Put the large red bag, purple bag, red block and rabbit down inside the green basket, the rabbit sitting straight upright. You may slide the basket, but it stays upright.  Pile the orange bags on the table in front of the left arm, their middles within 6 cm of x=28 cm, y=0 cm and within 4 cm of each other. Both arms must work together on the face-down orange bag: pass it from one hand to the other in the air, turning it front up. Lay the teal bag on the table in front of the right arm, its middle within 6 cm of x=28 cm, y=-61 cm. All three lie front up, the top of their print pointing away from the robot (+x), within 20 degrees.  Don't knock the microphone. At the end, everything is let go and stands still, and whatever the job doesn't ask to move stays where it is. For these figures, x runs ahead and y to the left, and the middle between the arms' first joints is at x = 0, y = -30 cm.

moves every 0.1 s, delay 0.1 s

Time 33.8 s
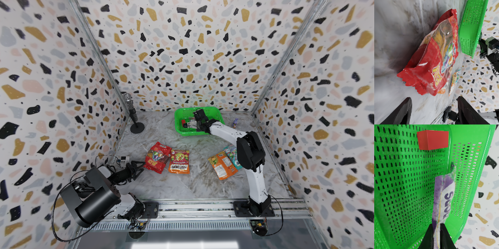C551 R525674395492570571490428569006 L438684316566547558534412533059

R495508510504502503495
R494503512506502504495
R495503512506502503495
R496502511506503503495
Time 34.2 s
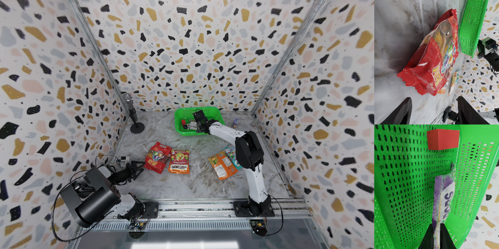C551 R525676395493572569489430571006 L438684316566547558534412533059

R496502514502503502514
R495501516498503502510
R496501516498503501507
R498504513496503501513
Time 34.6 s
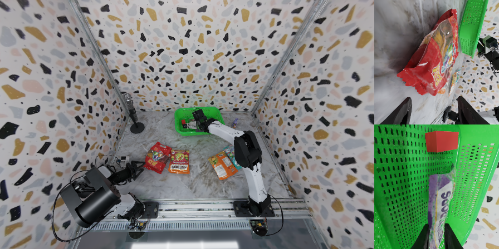C551 R524676396492573568490432572017 L438684316566547558534412533059

R500509509494502500514
R499512509493502500508
R499513508493502500500
R500511506496502500500
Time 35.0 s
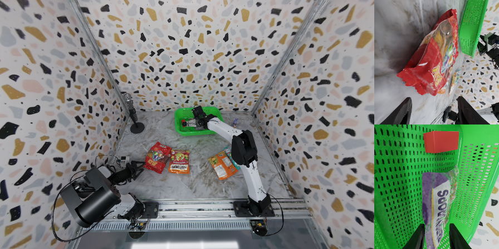C551 R524677398493579561490438578029 L438684316566547558534412533059

R500508506
R499506506
R497503508502502501500
R497502510503503501500
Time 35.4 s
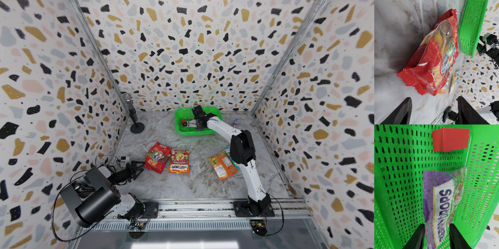C551 R524679397493582557489442581029 L438684316566547558534412533059

R497501511504503501500
R498501509504502501500
R498500507504502501500
R498498507504501500500
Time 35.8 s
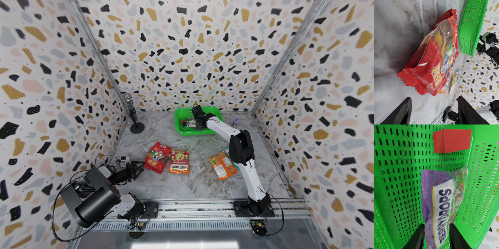C551 R523680398493581558491442581029 L438684316566547558534412533059

R499498505503501500500
R500500503
hold
hold
